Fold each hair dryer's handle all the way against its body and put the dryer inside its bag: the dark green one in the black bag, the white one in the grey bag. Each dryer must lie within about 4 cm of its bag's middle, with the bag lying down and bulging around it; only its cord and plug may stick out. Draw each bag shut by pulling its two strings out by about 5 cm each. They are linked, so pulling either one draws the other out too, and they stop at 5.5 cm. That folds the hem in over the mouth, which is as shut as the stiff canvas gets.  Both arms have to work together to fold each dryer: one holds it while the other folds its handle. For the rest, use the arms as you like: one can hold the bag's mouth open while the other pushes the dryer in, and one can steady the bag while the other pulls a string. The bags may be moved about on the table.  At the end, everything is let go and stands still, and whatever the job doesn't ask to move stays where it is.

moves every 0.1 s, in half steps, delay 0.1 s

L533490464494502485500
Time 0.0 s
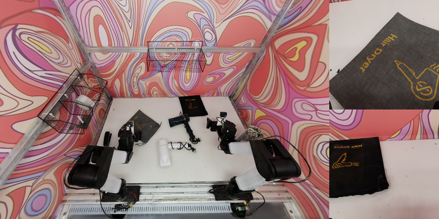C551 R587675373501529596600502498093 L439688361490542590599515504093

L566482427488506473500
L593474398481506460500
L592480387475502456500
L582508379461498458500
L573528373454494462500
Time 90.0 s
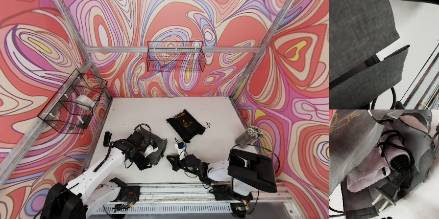C551 R500687310419537546558565550000 L476685297546588490560461430022

R515444526475496486500
R516454522465492478500
R526492511453486464500
R527514501453486464500
R521502507452484465500
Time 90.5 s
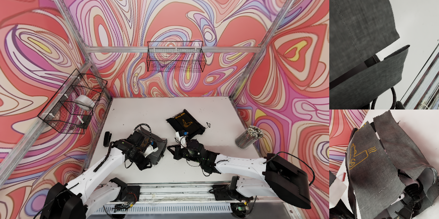C551 R502669319420543541559569543000 L476685297546588490560461430022

R509498505448478466500
R484498518445472467500
R467512523445468467500
R453540514445462467500
R448550506447458470500
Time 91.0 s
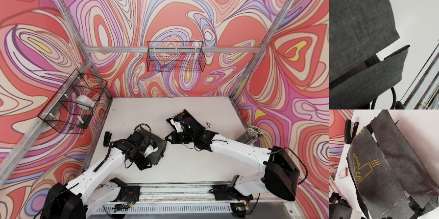C551 R497661330423560520563570534000 L476685297546588490560461430022

R464542494457466477500
R463532496460468481500
R460528500459468482500
R461522504465472486500
R458532494465474484500
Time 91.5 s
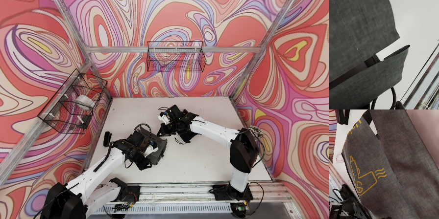C551 R486664335428569495564569532000 L476685297546588490560461430022

R454538481464476482500
R439534482465476484500
R437542462469482486500
R439548436471486484500
R436548424475490486500
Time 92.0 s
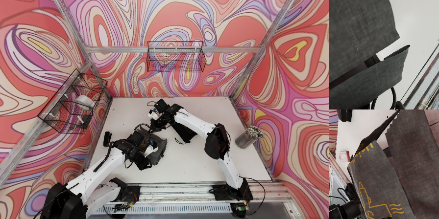C551 R472667342432570479562571533000 L476685297546588490560461430022

R454536443480496489500
R456544454484500491500
R456554462486502491500
R464568475488504492500
R476576484490504492500
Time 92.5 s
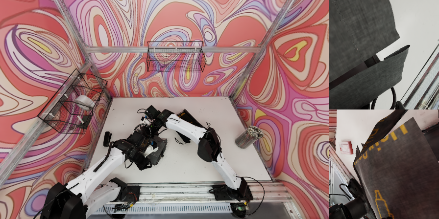C551 R461672331435570471563571532000 L476685297546588490560461430022

R489576488492502491500
R497576495492502491500
R499560497494502492500
R504560493491502489500
R509560490490504484500 L499508497508500494490
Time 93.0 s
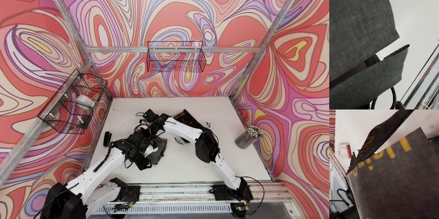C551 R457677330433568471560573532000 L476685297546588490560461430022

R512560489489504484500 L496516494519500487490
R514560490489504482500 L493522489526500483490
R514556490489502482500 L492520485529502482490
R512548489492502485500 L489506482519502487490
R512538489494502487500 L485494476511502493490
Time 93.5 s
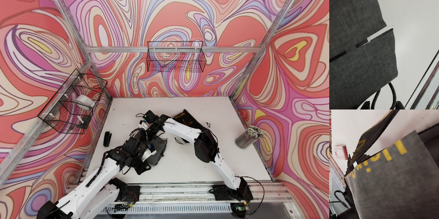C551 R457680330433568470561573531000 L475687295552586502557467425022

R509530490495502490500 L484484472
R512528496495502490500 L483478467
R513528498495502490500 L482474467
R513528498497502491500 L483474469
R513526498497502491500 L487478475
